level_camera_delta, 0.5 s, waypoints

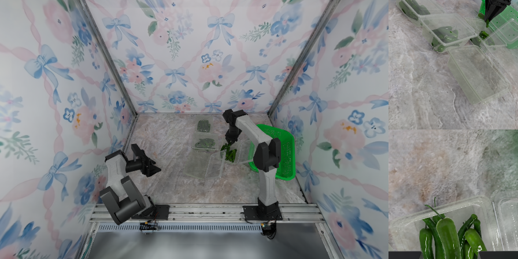R 231 788 502, 20 97 12, 80 -9 -60, 12. L -219 758 331, 80 41 44, 59 -39 -71, 74. Camera 886, 0 78 62, 100 1 0

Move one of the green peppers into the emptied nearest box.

R501497491496500499498 L500500500500500500501
